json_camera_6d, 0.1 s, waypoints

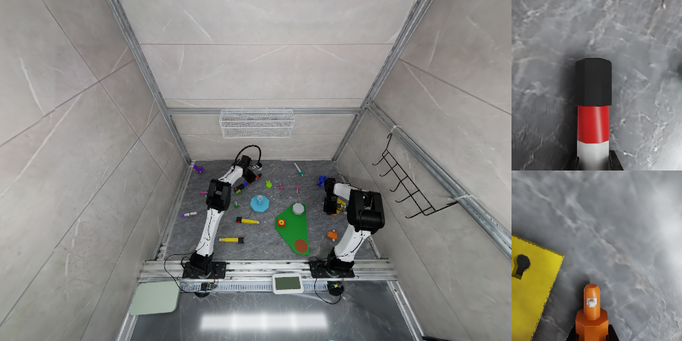R 451 254 957, 23 70 68, -38 71 -59, 20. L -17 60 1116, 39 33 86, 61 61 -51, 20. Camera 910, 0 -65 -76
{"right": {"position": [0.451, 0.254, 0.957], "rotation": [0.894, 0.123, -0.431, -0.383, 0.708, -0.593], "gripper": 0.020}, "left": {"position": [-0.017, 0.060, 1.116], "rotation": [0.691, -0.722, -0.034, 0.611, 0.609, -0.505], "gripper": 0.020}}

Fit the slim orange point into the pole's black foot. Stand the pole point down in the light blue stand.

{"right": {"position": [0.439, 0.223, 0.916], "rotation": [0.921, 0.050, -0.385, -0.294, 0.739, -0.606], "gripper": 0.000}, "left": {"position": [-0.015, 0.033, 1.071], "rotation": [0.701, -0.703, -0.116, 0.570, 0.651, -0.501], "gripper": 0.000}}
